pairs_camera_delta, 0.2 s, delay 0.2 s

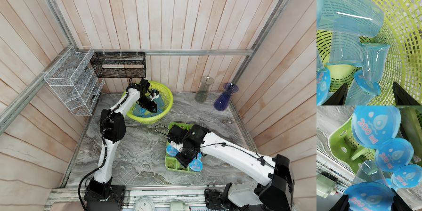R 137 269 636, 3 65 76, 71 -55 44, 56. L -44 29 884, 39 51 77, 72 35 -60, 68. Camera 799, 0 -64 -77

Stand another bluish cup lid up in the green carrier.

R: position x=+0 y=+19 z=+20 rotation rx=+1.0 ry=-0.7 rz=+0.7 grip=-40 | L: position x=+18 y=+28 z=+33 rotation rx=-2.6 ry=+3.7 rz=+0.1 grip=-1
